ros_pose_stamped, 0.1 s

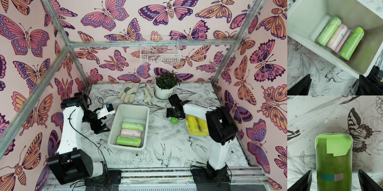R 392 -158 22, 34 -4 -94, -9 -100 1, 76. L 231 281 212, 11 -48 -87, -91 -41 11, 82. Camera -118 72 883, 63 0 -77, -1 -100 -1
right_pose: {position: {x: 0.3920, y: -0.1584, z: 0.0224}, orientation: {x: 0.984, y: -0.045, z: 0.173, w: 0.011}}
right_gripper: {position: 0.0761}
left_pose: {position: {x: 0.2306, y: 0.2808, z: 0.2117}, orientation: {x: 0.821, y: -0.513, z: 0.179, w: 0.178}}
left_gripper: {position: 0.0822}

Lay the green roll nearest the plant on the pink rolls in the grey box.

right_pose: {position: {x: 0.3921, y: -0.1584, z: 0.0221}, orientation: {x: 0.984, y: -0.045, z: 0.174, w: 0.011}}
right_gripper: {position: 0.0762}
left_pose: {position: {x: 0.2470, y: 0.3290, z: 0.2146}, orientation: {x: 0.860, y: -0.434, z: 0.206, w: 0.169}}
left_gripper: {position: 0.0904}
